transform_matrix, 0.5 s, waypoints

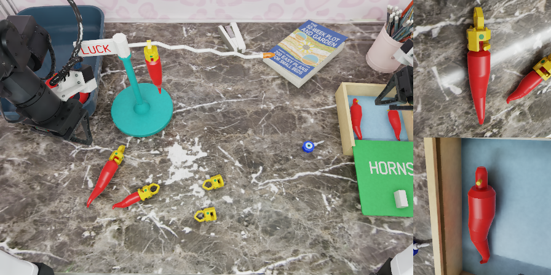R 406 -398 102, 12 40 -91, -1 -92 -40, 38. L 286 258 151, -8 -25 -96, -33 -90 27, 47. Camera -2 3 716, 46 1 -89, 1 -100 0
right matrix: 0.993 -0.005 0.121 0.406 -0.053 -0.915 0.399 -0.398 0.109 -0.402 -0.909 0.102; gripper: 0.038
left matrix: 0.939 -0.334 -0.080 0.286 -0.343 -0.905 -0.253 0.258 0.012 0.265 -0.964 0.151; gripper: 0.047

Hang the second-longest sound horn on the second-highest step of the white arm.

right matrix: 0.993 -0.006 0.122 0.406 -0.055 -0.916 0.399 -0.398 0.109 -0.402 -0.909 0.102
left matrix: 0.941 -0.333 -0.051 0.293 -0.335 -0.908 -0.252 0.251 0.038 0.254 -0.966 0.120; gripper: 0.048
